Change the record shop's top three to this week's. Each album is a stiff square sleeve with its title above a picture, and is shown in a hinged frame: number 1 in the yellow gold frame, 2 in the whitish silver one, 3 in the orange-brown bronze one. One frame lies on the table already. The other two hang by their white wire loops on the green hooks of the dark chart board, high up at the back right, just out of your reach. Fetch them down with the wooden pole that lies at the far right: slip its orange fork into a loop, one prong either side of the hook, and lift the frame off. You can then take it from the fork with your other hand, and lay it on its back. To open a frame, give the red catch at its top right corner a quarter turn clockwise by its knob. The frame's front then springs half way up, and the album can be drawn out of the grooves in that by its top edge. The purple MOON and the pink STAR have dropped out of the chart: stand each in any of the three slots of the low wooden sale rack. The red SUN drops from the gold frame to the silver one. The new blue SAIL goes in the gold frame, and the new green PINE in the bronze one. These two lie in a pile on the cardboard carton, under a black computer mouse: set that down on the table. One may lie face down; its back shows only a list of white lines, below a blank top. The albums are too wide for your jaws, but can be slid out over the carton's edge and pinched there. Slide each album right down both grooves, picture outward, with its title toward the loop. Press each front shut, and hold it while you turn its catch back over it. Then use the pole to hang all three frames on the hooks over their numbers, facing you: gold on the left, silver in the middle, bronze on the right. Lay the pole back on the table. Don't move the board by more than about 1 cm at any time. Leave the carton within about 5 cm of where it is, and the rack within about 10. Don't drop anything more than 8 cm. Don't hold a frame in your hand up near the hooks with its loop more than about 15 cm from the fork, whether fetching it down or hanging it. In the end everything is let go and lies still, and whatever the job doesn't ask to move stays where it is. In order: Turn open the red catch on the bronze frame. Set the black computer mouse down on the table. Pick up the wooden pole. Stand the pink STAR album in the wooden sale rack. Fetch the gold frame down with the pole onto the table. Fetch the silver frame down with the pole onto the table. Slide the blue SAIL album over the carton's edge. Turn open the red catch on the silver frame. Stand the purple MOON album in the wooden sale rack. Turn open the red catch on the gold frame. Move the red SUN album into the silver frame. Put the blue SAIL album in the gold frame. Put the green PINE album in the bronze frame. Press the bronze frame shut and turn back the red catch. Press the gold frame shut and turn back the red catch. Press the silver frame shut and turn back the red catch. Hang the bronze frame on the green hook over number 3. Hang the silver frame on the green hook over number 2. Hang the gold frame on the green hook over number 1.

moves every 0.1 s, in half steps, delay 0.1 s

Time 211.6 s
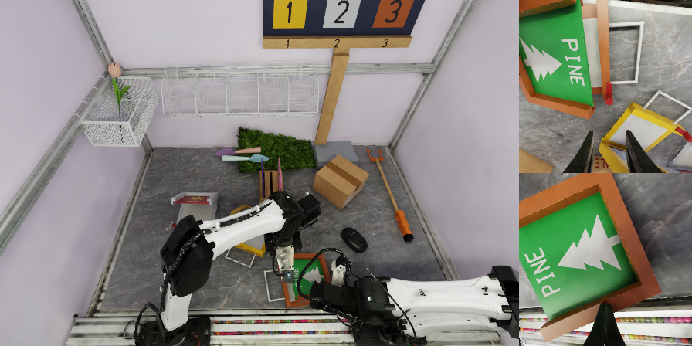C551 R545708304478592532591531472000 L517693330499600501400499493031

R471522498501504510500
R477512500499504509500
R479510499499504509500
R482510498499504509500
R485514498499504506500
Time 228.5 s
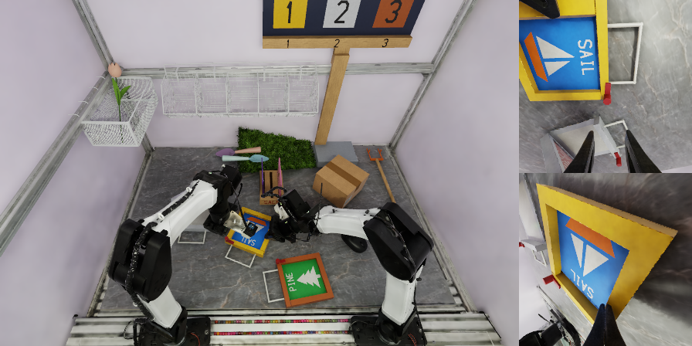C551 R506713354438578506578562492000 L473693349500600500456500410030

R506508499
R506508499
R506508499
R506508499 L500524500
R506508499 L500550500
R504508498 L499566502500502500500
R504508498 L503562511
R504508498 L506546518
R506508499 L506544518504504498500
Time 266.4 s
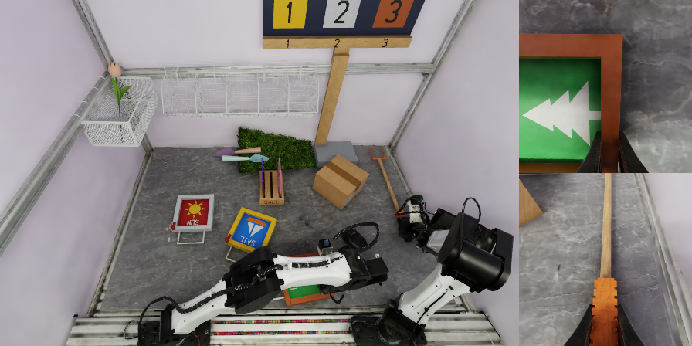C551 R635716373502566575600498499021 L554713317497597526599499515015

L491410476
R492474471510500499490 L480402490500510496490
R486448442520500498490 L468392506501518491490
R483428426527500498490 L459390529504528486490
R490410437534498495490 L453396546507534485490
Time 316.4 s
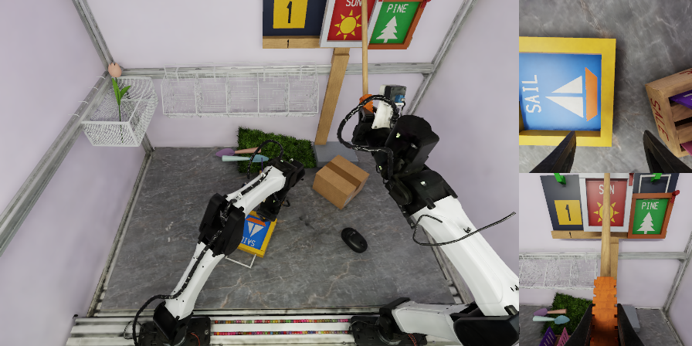C551 R567599385497501600600501503021 L507705375479597509537499593069

L503496502
L503496502
L503498502
L503496502
L503498502
L501498503
L502498501
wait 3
R500498512 L497512501500500500473
R499494521 L495524497500502500473
R497492528500502500490 L493534496500502500485
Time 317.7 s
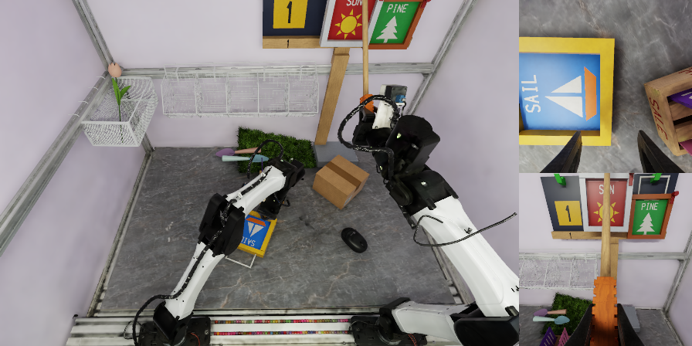C551 R568598385497501600600501503021 L507706375479597509538499593050

R494488536 L492534497
R491492541 L497522508508502495500
R493494542500502500490 L499516513509502494500
R495498539 L498510515509502494500
R496498533 L498502518510500492500
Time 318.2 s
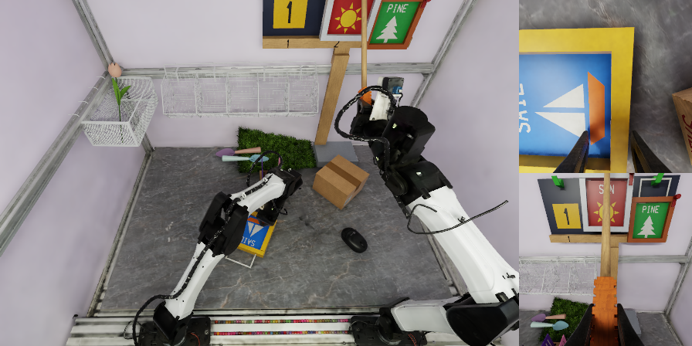C551 R567596390498500600600501502021 L505716372476597506540504592042

R498498527 L497500517509500494500
R497498524500502500490 L497500517509498494500
R497502524 L498500515508498495500
R497508524498502499490 L498500515508498495500
R499512525 L498498515507498497500
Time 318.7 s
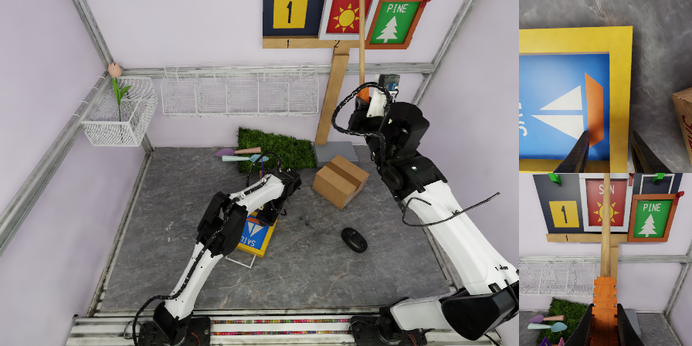C551 R566597393499501600600501501021 L505716373478597508540502591042

R499510521 L498500515507498497500
R500506519 L498500515507498497500
R499504516 L498500515507498497500
R499502516 L499500513507498497500
R499502516 L499500509
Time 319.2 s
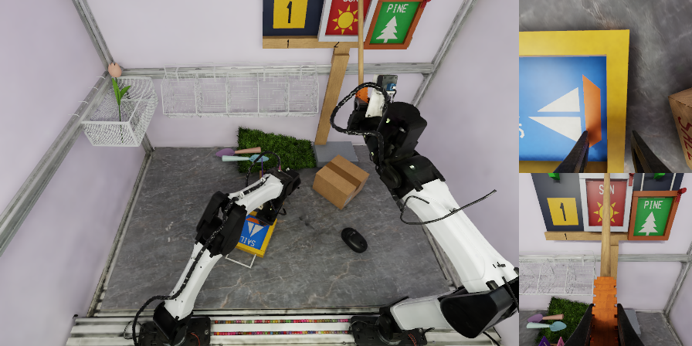C551 R566598394499502600600500501021 L504716374479597509540500592042

R499502516 L500500504
R499500513
R497494508
R499486502
R501484498
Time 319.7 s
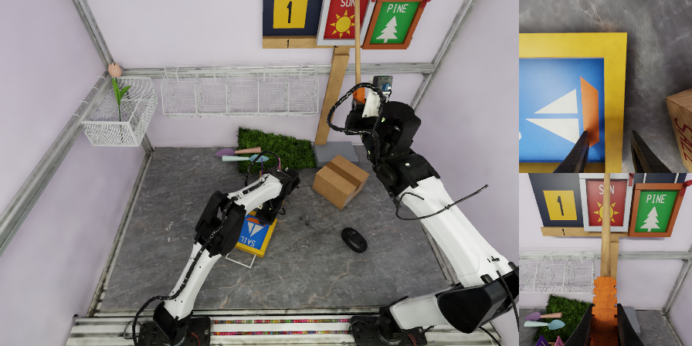C551 R566600396500504600600499500021 L504716374479597510540499592042

R502486497
R501494498
hold
hold
hold
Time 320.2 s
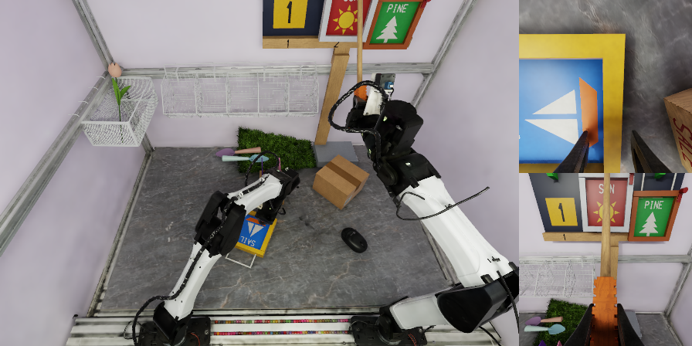C551 R566598396500501600600500500021 L504716374479597510540499592042

hold
hold
hold
hold
hold
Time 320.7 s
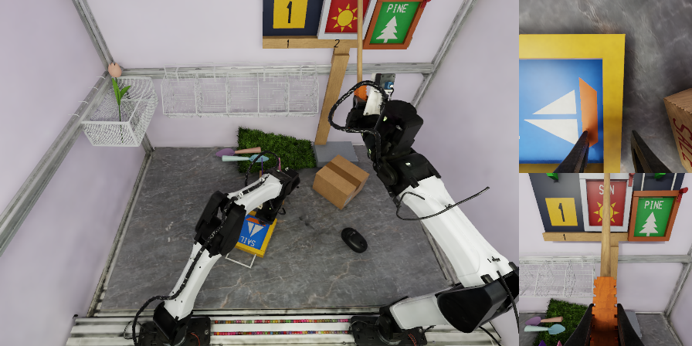C551 R566598396500501600600500500021 L504716375479597510540499592042

hold
hold
hold
hold
hold
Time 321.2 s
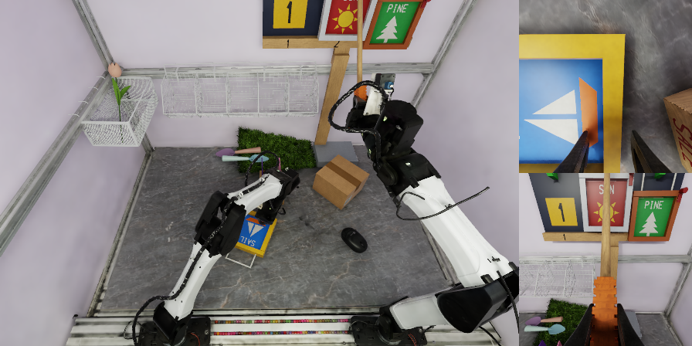C551 R566598396500501600600500500021 L504716375479597510540499592042

hold
hold
hold
hold
hold
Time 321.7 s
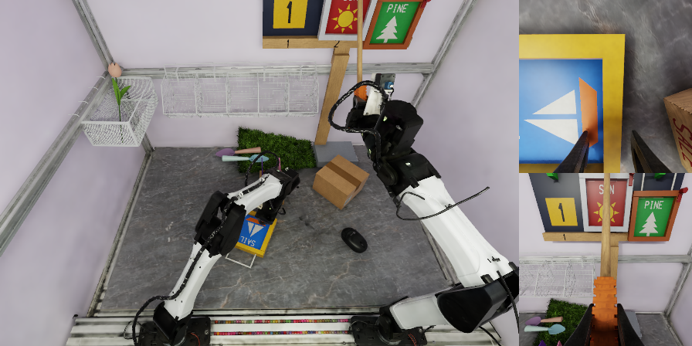C551 R566598396500501600600500500021 L504716375479597510540499592042

hold
R499506502496500500490
R499512506
R496516510
R496518514496500500490
R494522517
R493528519494500499490
R493534519492500497490
R493540519490500496490
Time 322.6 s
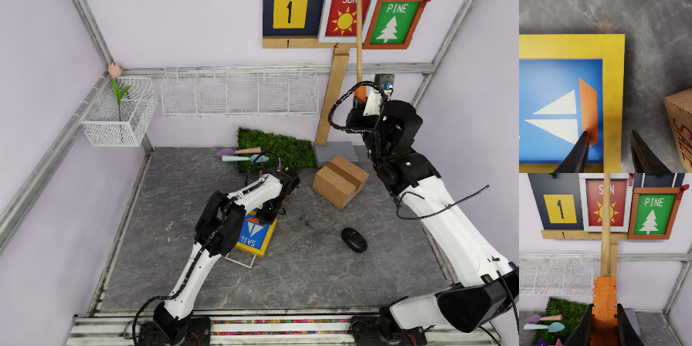C551 R567599396500503600600500500021 L504716375479597510540499592042

R494544513490500496490
R496546510490500496490
R497548508488500497490
R498542503490500496490
R500534500492500497490
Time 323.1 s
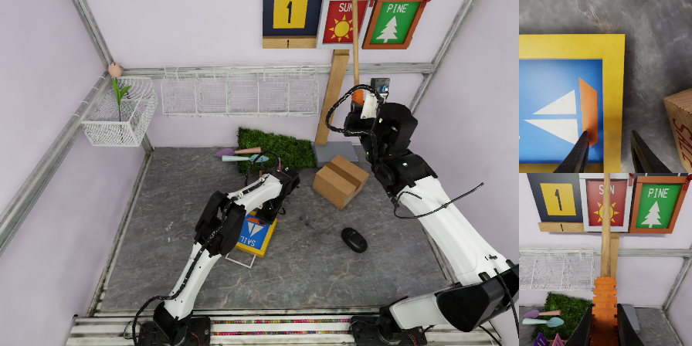C551 R566603397500506600600498500021 L504716375479597510540499592042

R499536497494500499490
R500530496
R501528498
R499524502494500499490
R499524502494500499490
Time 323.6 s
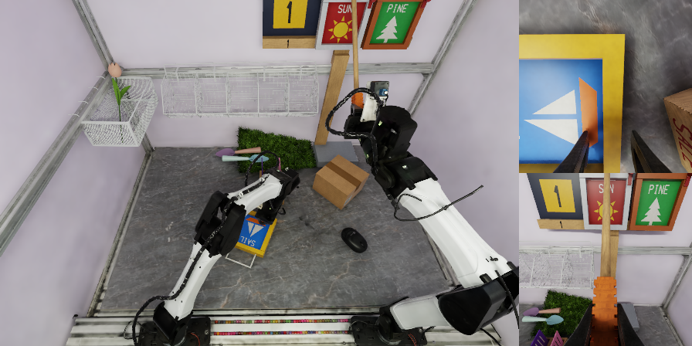C551 R567605396500507600600498500021 L504716375479597510540499592042

R499524502494500499490
R499524502494500499490
R499524502
R499520502
R499514502
R499508502
R499506502
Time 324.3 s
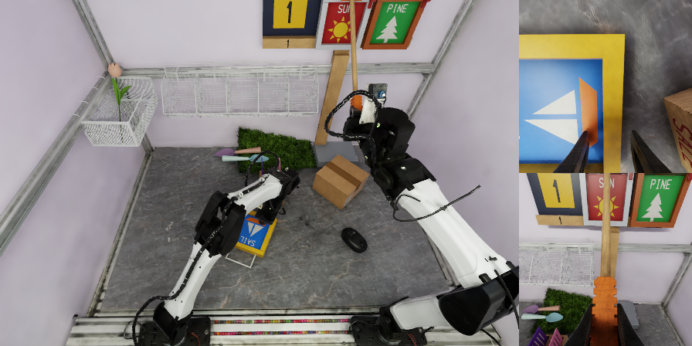C551 R566607396500509600600498500021 L504716375479597510540499592042

R500506500
R499506502
R499506502
R499506502
R499506502
R499506502
R499504502
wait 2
L500500500500500500460
L500500500500500500460
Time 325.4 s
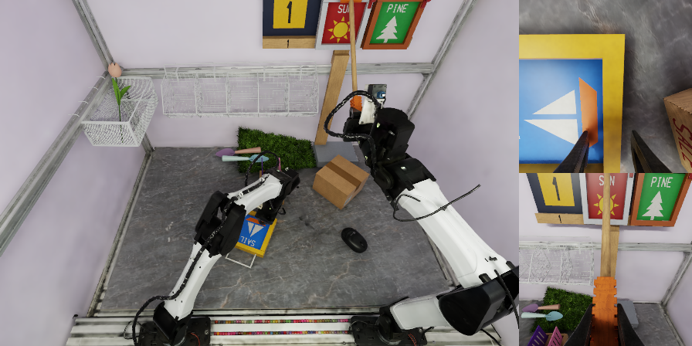C551 R566607396500509600600497500021 L504716374479597510540499592031

L503500499500500500480
L503502499498500499485
L503500499498500499485
L503502499498500499485
R502508485 L508472495
R504516467498498499490 L512444489
R506514468 L511444486
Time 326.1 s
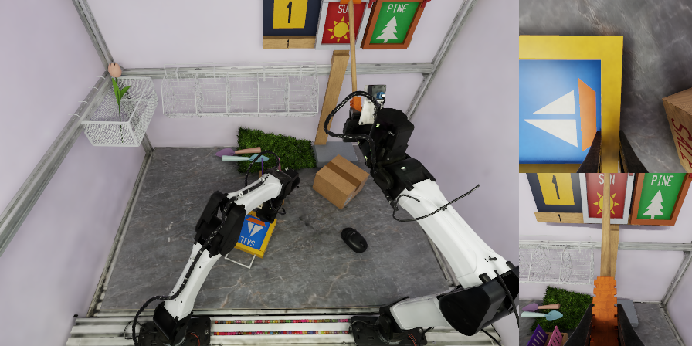C551 R567609396500510600600497500021 L505715375480597512540497592016

R510510457 L503428472
R508514453498498499490 L498418458492502505490
R506518445498496499490 L496402457493512503490
R501520442 L493396458497520501490
R494520442498494499490 L480398464500532500490
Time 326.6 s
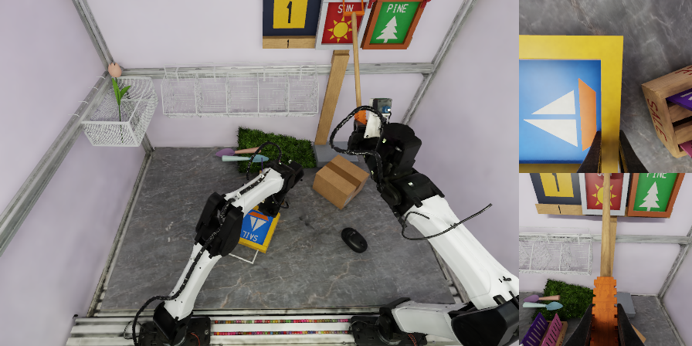C551 R569613388500512599600497501021 L507706375481597513540495591016

R490522444497494501490 L475402473504542498490
R486520447497494501490 L468416476506550499490
R482522449 L471428487508556498490
R479526450497496501490 L475434499513558498490
R479528450496496500490 L477434507517558499490
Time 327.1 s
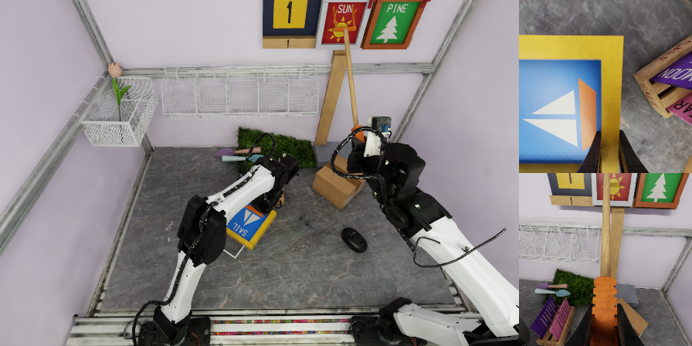C551 R565618377494514599600497506021 L503692372488597521561491578016

R483526452496498500490 L479434511519558500490
R484526450496498500490 L481434512522558502490
R484528450496498500490 L482434514524558503490
R486530451496498500490 L481436516526556504490
R485530453496500500490 L481436519526556507490
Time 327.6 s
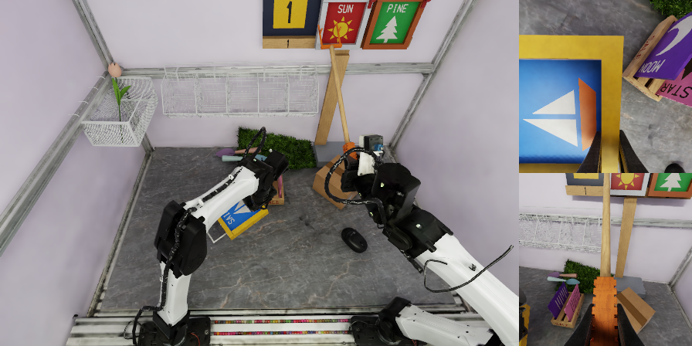C551 R560624367489517598599497512021 L499685373496595532583485553016

R486530454496500500490 L485436521530556509490
R486532454494500499490 L486438522531554510490
R488532455494500499490 L488438523533554511490
R488532455494500499490 L488436528534552514490
R488534455494502499490 L490436531535552515490
